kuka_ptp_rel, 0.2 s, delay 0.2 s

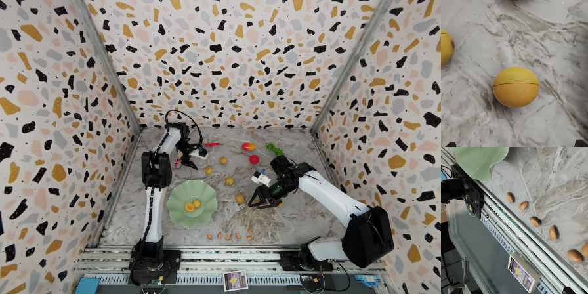R joints 23 80 59 -66 -51 8, 165 -95 165, -26 72 -65, 19 -62 -76, 64. L joints -8 142 128 -84 34 111, 438 158 78, -16 -56 -81, -90 41 -11, 77. Camera -137 54 876, 65 -1 -76, 0 -100 1

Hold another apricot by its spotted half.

R: PTP_REL {A1 0.00, A2 0.00, A3 0.00, A4 0.00, A5 0.10, A6 0.00}
R: GRIP(65.2)
L: PTP_REL {A1 -1.38, A2 -0.18, A3 -3.92, A4 4.48, A5 0.09, A6 -1.56}
L: GRIP(78.3)
